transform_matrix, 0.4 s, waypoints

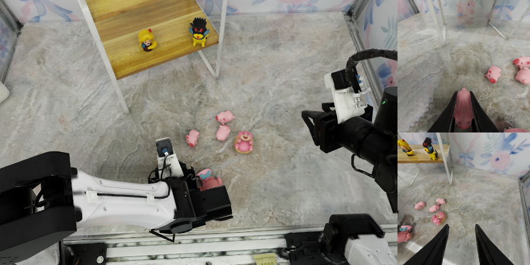R 248 -262 191, 78 27 -56, 33 -94 0, 45. L 210 61 46, 85 18 -50, 20 -98 -1, 24. Camera -41 -4 701, 45 -2 -89, -5 -100 0
right matrix: 0.531 0.331 0.780 0.248 0.190 -0.944 0.271 -0.262 0.826 0.004 -0.564 0.191; gripper: 0.045
left matrix: 0.496 0.200 0.845 0.210 0.089 -0.980 0.180 0.061 0.864 -0.014 -0.503 0.046; gripper: 0.024

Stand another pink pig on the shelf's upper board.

right matrix: 0.530 0.331 0.781 0.248 0.190 -0.944 0.271 -0.262 0.827 0.004 -0.563 0.191
left matrix: 0.496 0.202 0.844 0.209 0.101 -0.979 0.176 0.059 0.862 -0.002 -0.507 0.056; gripper: 0.020
